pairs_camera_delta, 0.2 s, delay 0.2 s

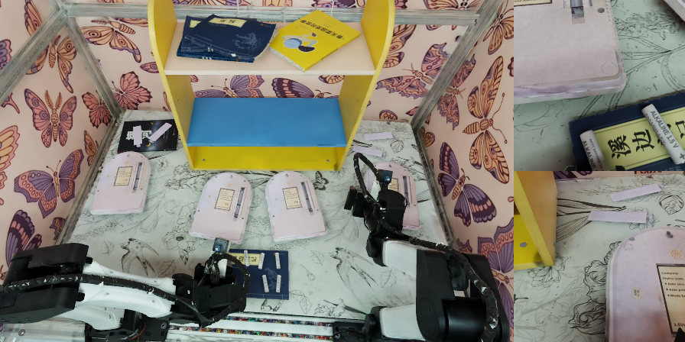R 324 60 883, 13 -49 86, 99 15 -7, 94. L -85 246 814, 22 -27 94, 96 24 -16, 24. Camera 848, -1 -57 -82

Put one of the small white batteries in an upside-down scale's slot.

R: position x=+0 y=+0 z=+0 | L: position x=-2 y=+11 z=+14 rotation rx=-2.0 ry=-0.1 rz=+1.3 grip=+1
